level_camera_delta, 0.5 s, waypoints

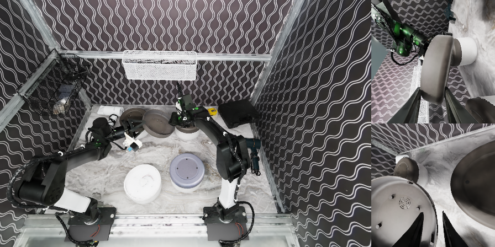R -47 706 569, -51 77 39, 86 48 19, 34. L -191 651 506, 89 5 46, -10 99 8, 41. Camera 885, 2 78 62, 100 -3 0

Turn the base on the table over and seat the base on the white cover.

R560460490503502488499 L496494482475500497486
